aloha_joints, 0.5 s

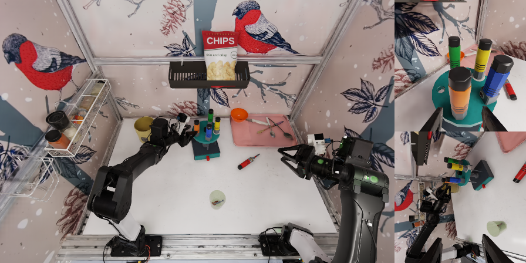R joints -21 53 78 -75 -57 31, 210 -237 358, 63 65 -43, -13 -46 -88, 46. L joints -16 94 61 16 34 10, 439 83 228, 61 -75 -26, -78 -63 0, 44. Camera -131 57 885, 65 0 -76, 0 -100 0
[-0.276, 1.646, 1.066, 0.280, 0.602, 0.173, 0.53, -0.368, 0.933, 1.361, -1.315, -0.992, 0.540, 0.55]

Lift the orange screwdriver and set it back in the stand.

[-0.294, 1.697, 1.110, 0.292, 0.580, 0.165, 0.53, -0.368, 0.933, 1.361, -1.315, -0.992, 0.540, 0.55]
